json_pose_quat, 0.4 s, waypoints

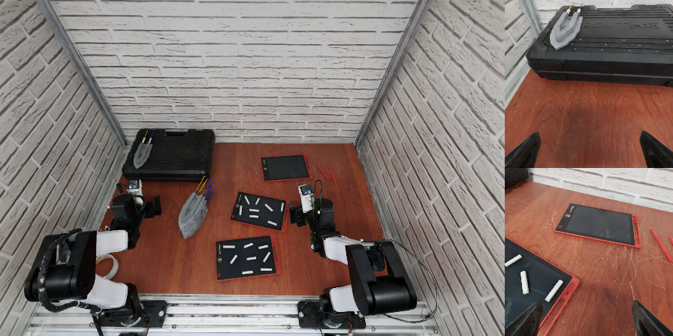R 356 -246 91, 86 21 -47, 28 -96 8, 83. L 373 348 90, 88 12 -47, 11 -99 -4, 93. Camera -134 -58 910, 63 0 -78, 0 -100 1
{"right": {"position": [0.356, -0.246, 0.091], "rotation": [0.039, -0.847, -0.140, -0.512], "gripper": 0.083}, "left": {"position": [0.373, 0.348, 0.090], "rotation": [0.046, -0.856, -0.038, -0.514], "gripper": 0.093}}

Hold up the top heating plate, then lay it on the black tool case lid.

{"right": {"position": [0.320, -0.214, 0.087], "rotation": [0.130, -0.814, -0.318, -0.470], "gripper": 0.069}, "left": {"position": [0.366, 0.328, 0.140], "rotation": [0.024, -0.872, -0.005, -0.489], "gripper": 0.084}}
